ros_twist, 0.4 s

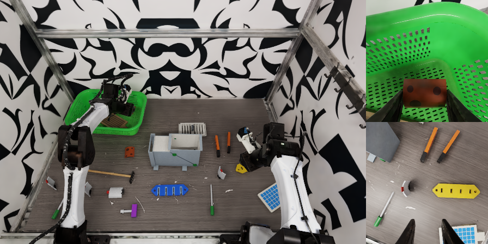R 261 -307 175, 38 17 -91, 42 -91 0, 32. L 626 218 61, 60 -23 -77, -35 -94 0, 53. Camera -108 -57 884, 62 -1 -79, -1 -100 1

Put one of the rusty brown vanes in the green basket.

right_twist: {linear: {x: 0.000, y: 0.000, z: 0.000}, angular: {x: 0.00, y: 0.00, z: 0.00}}
right_gripper: {position: 0.032}
left_twist: {linear: {x: 0.006, y: 0.006, z: -0.029}, angular: {x: 0.01, y: -0.03, z: 0.01}}
left_gripper: {position: 0.012}
